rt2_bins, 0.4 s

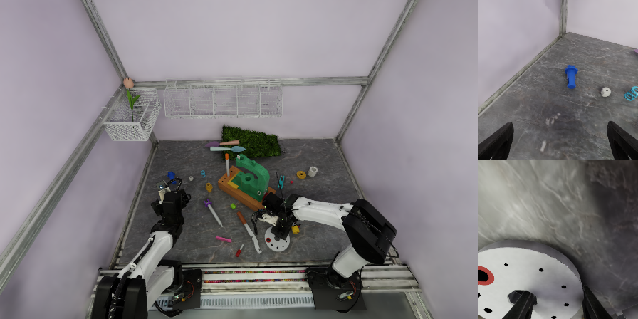R 180 -124 17, -1 0 -100, 85 -53 -1, 46. L 306 359 131, 80 42 -44, 47 -88 2, 91. Camera -113 59 888, 63 -1 -78, -2 -100 0

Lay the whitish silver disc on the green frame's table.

0 128 136 160 138 128 110 255 122 109 137 96 130 109 39
